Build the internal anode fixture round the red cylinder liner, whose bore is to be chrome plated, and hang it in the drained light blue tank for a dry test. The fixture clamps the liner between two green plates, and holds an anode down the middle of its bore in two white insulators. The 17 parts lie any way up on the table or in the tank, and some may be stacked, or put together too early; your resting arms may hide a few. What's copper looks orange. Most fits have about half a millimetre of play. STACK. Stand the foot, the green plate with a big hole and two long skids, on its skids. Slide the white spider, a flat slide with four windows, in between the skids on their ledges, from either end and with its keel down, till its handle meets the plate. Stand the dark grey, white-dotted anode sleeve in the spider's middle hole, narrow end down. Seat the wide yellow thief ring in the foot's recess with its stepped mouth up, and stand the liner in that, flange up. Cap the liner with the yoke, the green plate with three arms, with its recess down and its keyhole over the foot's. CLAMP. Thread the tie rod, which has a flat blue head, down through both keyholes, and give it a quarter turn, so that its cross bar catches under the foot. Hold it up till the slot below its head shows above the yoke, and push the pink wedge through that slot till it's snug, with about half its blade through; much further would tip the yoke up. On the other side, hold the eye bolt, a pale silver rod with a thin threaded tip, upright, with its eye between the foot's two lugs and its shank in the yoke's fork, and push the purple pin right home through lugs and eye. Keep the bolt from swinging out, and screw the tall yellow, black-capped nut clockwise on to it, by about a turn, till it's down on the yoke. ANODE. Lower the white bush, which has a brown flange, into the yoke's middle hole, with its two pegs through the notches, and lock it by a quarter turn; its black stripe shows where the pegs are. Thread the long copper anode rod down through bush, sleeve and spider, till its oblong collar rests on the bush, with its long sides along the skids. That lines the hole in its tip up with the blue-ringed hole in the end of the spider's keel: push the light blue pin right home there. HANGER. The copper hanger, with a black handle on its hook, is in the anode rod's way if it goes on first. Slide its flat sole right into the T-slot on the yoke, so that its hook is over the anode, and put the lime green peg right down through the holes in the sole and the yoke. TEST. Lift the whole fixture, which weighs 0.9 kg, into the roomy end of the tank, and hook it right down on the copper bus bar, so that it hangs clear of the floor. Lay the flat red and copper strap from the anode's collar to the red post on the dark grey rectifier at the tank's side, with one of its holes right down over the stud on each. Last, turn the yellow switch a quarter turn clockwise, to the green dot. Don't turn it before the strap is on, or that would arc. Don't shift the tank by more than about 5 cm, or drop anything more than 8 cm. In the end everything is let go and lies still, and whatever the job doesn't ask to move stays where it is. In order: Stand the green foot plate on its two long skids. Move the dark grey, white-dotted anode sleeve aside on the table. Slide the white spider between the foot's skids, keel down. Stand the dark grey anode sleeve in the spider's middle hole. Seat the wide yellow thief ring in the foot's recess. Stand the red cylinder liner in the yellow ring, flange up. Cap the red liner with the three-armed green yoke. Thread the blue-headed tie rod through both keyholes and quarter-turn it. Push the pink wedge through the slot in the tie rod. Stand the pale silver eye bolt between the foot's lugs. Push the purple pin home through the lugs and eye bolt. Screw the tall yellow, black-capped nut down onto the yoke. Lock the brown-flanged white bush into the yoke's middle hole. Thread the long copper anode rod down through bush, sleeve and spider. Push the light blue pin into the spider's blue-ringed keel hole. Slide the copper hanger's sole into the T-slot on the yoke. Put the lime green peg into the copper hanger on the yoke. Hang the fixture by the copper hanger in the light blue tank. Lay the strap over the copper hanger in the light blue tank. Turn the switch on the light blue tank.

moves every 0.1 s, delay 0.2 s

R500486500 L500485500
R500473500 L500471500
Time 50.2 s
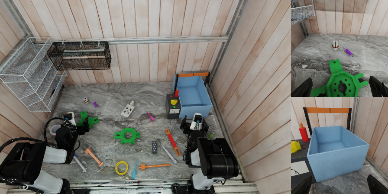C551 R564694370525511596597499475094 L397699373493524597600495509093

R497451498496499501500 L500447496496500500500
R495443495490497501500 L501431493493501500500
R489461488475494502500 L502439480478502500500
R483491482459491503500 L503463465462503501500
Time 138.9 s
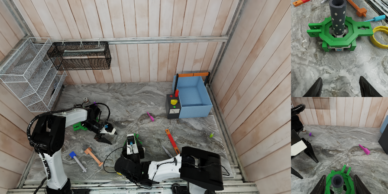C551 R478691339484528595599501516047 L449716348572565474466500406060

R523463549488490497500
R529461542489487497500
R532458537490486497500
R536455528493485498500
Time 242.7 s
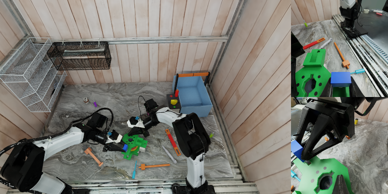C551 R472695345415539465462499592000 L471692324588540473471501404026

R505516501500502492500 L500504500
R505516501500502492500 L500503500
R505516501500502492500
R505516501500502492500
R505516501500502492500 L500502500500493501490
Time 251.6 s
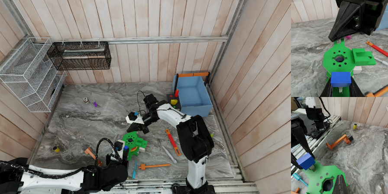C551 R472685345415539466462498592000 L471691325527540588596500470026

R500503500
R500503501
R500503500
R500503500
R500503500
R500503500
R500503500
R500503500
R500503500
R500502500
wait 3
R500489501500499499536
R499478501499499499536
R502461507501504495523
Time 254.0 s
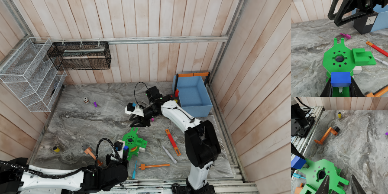C551 R477681354419558488490506599036 L471691325527540588596499470026

R528502552512539494500
R532496554513542497500
R534492556514544500500
R538488556515546504500
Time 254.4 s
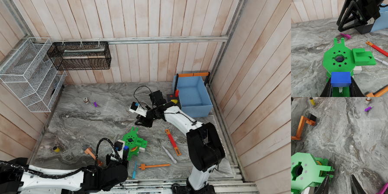C551 R483690364427567513522505597036 L471691325527540588596499470026

R540484556516548506500
R539482552517544509500
R537480549518541510500
R532482542518535510500
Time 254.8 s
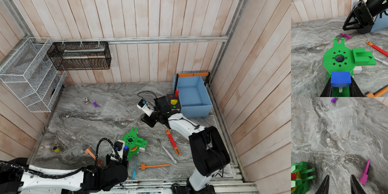C551 R493696374440568542558502581036 L471691325527540588596500470026

R528484538518530510500
R522491533517523509500
R518500529516519507500
R514508524513514505500
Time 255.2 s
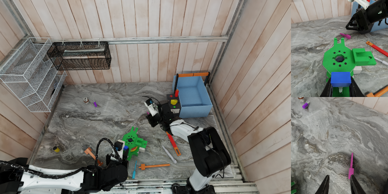C551 R500700380451562561579501562036 L471691325527540588596500470026

R511509519512510503500
R509504518513508503500
R508500517513507503500
R508502516512506503500
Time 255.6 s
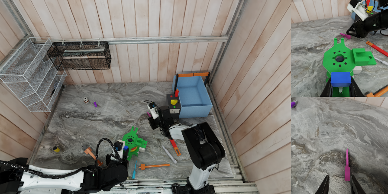C551 R502710382455560566584502555036 L471691325527540588596500470026

R508503515512506502500
R508495515512506502500
R507487516511506502500
R508484514510506501500
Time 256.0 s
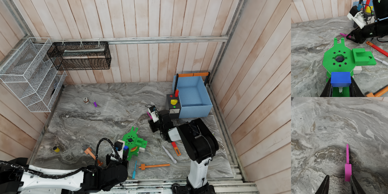C551 R503718382455558568584502554036 L471691325527540588596500470026

R508484514509506501500
R508485513508506501500
R508486513508506501500
R507487511507505500500
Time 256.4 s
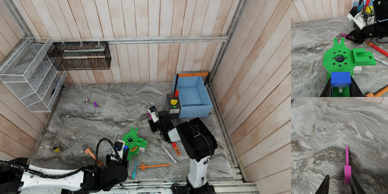C551 R503717383455556569584502554036 L471691325527540588596500470026

R505489508506503500500
R502493505504501500500
R501495502
R500497501
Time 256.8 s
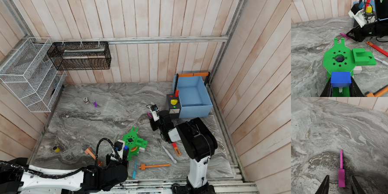C551 R504715386458552574587499550036 L471691325527540588596500470026

hold
hold
hold
R499506499
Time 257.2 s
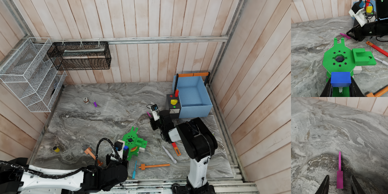C551 R505714386458551575587499549036 L471691325527540588596500470026

R500512500
R500519500
R500525499
R499522499
R498516500
R498507501
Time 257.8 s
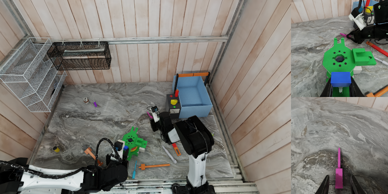C551 R505720386458552575587499549036 L471691325527540588596500470026

R498503501
R498502500
R498504499
R499505499
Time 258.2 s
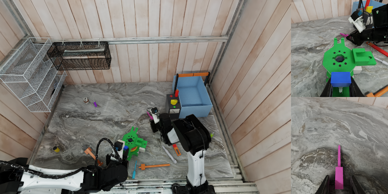C551 R505722386458551575587498549036 L471691325527540588596500470026

R499505499
R499505498
R499503499
R499502499
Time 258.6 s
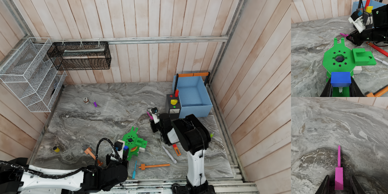C551 R505722386458550575587498549036 L471691325527540588596500470026

hold
hold
hold
hold
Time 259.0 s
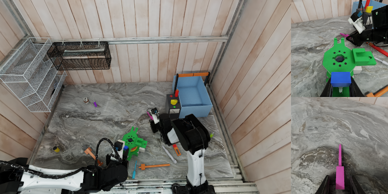C551 R505723386458551575587499550036 L471691325527540588596500470026

R500500500500501500464
R500500500500501500464
R500500500500501500486
R500500500500501500490
R500500500500500500490
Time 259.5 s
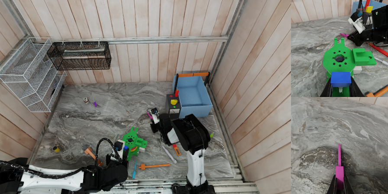C551 R505723386458551575587499550012 L471691325527540588596500470026

R500500500500500500490
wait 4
R500495500
R500491500
R500487500
R500483500
R500479500
R500475501
R500472501
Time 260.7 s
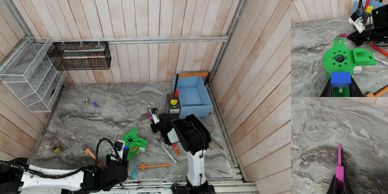C551 R505722386458552574587499550012 L471691325527540588596500470026

R501470501
R502464500
R502459500
R504453498
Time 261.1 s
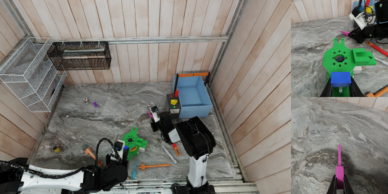C551 R505717385458552574587499550012 L471691325527540588596500470026

R505451497
R508448493
R510447489
R513445481498499499490
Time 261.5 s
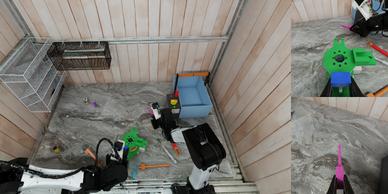C551 R506705384457551575587499550012 L471691325527540588596500470026

R515443475498498498490
R517447468496496496490
R518454462494494495490
R519465457491492493490
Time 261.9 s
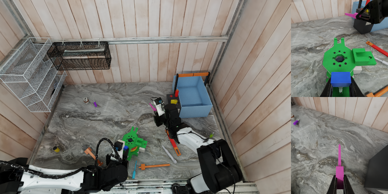C551 R510688379458550576587498549012 L471691325527540588596500470026

R519474453489490492490
R518480448487488491490
R516483445486487491490
R514484439487485492490
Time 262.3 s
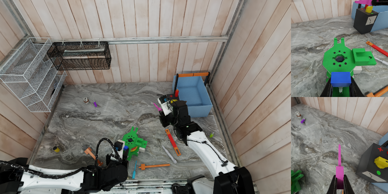C551 R517676369458555572584495554012 L471691325527540588596500470026

R513484435487485493490
R509484427487483496490
R504483421488481498490
R489485414492475503490
